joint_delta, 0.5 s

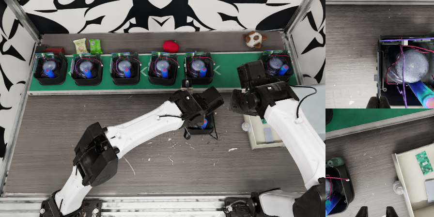R joints 12 81 67 -56 9 23, 314 -266 157, 35 -9 -93, -22 -98 1, 17. L joints -58 129 115 -63 -18 -56, 300 -84 98, 36 0 -93, 0 -100 0, 1. Camera -17 -20 881, 41 2 -91, -1 -100 -2

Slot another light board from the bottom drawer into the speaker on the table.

R500500500500500500501 L499508483522500500499
